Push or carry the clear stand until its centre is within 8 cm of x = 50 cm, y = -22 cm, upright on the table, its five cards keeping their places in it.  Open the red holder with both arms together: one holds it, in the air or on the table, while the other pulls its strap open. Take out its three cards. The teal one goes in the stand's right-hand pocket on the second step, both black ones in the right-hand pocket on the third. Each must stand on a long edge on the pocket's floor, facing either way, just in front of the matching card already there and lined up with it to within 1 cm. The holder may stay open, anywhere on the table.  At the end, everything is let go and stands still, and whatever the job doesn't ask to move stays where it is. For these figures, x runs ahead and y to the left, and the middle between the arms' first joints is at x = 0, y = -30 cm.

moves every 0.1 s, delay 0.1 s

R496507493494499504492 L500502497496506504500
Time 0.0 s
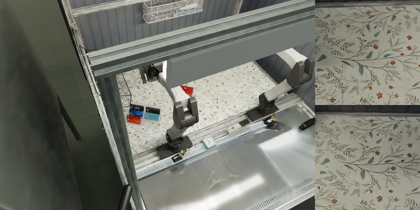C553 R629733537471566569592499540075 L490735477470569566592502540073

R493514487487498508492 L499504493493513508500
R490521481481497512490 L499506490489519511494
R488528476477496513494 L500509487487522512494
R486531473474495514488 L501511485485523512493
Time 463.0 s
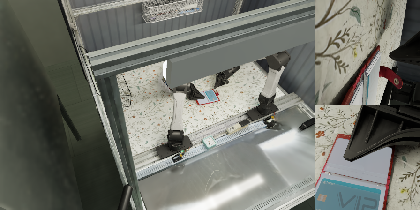C553 R595785504427558463453497588000 L577783484594532513530406516008

R494493498499496506500 L499514497497498505500
R494493499500497505500 L499514497497498505500
R495494500500498504500 L499514497497498505500
R495495501500498503500 L499514497497498505500
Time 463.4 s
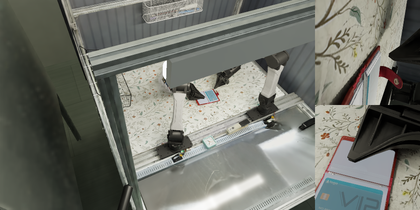C553 R595784503426554460450496587000 L577783484594532513530406516008

R496496501 L499514497497498505500
R497497501 L499514497497498505500
L499514497497498505500
R501502499 L499514497497498505500
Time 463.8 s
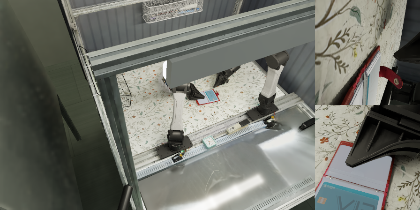C553 R593782504425552460449494586000 L577783484594532513530406516008

R501502499 L499514497497498505500
L499514497497498505500
L499514497497498505500
L499514497497498505500
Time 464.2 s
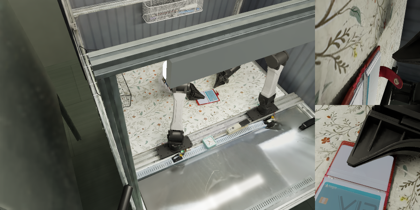C553 R593783503425552459449495586000 L577783484594532513530406516008

R501503500499501499500 L499514497497498505500
R501506499 L499514497497498505500
R502508498497500498500 L499514497497498505500
R502510497497500498500 L499514497497498505500
R502510497497500498500 L499514497497498505500
R501508498497500498500 L499514497497498505500
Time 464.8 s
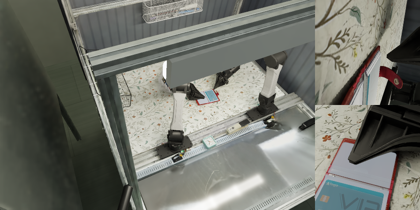C553 R594786503426553457449499586000 L577783484594532513530406516008

R501505499 L499514497497498505500
R501503499 L499514497497498505500
L499514497497498505500
L499514497497498505500
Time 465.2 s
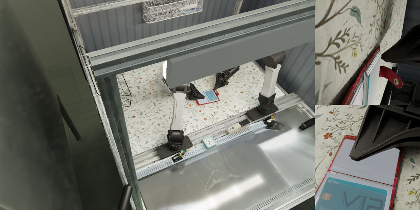C553 R594787502427553456449501586000 L577783484594532513530406516008

L499514497497498505500
L499514497497498505500
L499514497497498505500
L499514497497498505500
L499514497497498505500
L499514497497498505500
L499514497497498505500
L499514497497498504500
L499514497497498505500
R498500497 L499514497497498505500
R496500494501498500500 L499514497497498505500
R495500493501497500500 L499514497497498505500
R495500490500496500500 L499514497497498505500
R496500493 L499514497497498505500
R496500492 L499514497497498505500
R495499491500497500500 L499514497497498505500
